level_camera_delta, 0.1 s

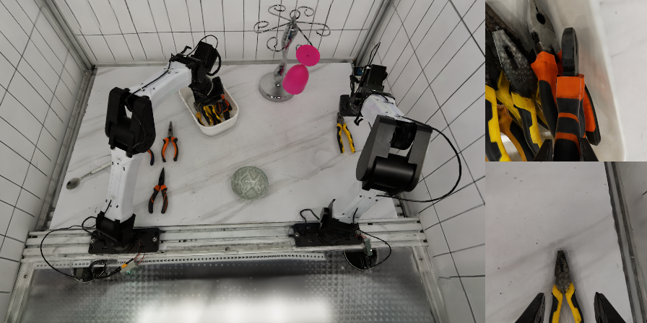R 372 726 600, 16 79 59, 99 -12 -10, 39. L -87 761 655, 28 92 28, 92 -34 19, 20. Camera 845, 1 88 47, 100 -1 0

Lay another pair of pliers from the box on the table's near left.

R500500500500500500500 L508460500502500500480
